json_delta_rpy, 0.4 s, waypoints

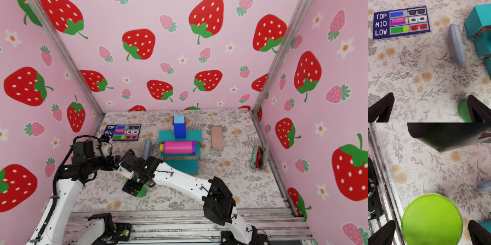R 186 199 167, 13 49 -86, 97 -25 0, 96. L 272 326 199, 63 -6 -77, -10 -100 0, 96. Camera -77 -64 900, 64 6 -76, 7 -100 -2

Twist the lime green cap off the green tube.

{"right": {"position": {"x": 0.5, "y": 2.9, "z": -7.5}, "rotation": {"roll": -0.2, "pitch": 0.2, "yaw": 0.1}, "grip": 1.00}, "left": {"position": {"x": -6.0, "y": 72.3, "z": 5.7}, "rotation": {"roll": -0.7, "pitch": -7.6, "yaw": 4.9}}}
